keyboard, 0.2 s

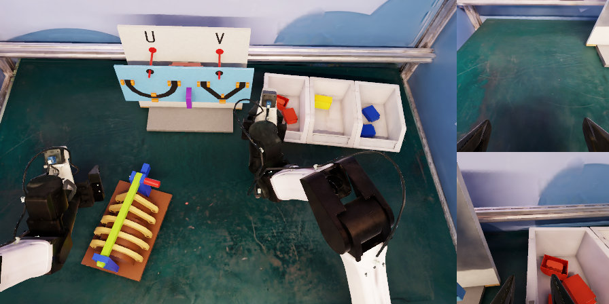R 120 773 554, 11 17 98, 99 -1 -11, 36. L -329 794 372, -12 47 88, 99 2 13, 97. Camera 859, 3 88 48, 100 -3 0

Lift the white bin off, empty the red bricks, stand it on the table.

R> d1 f5 w4 x1
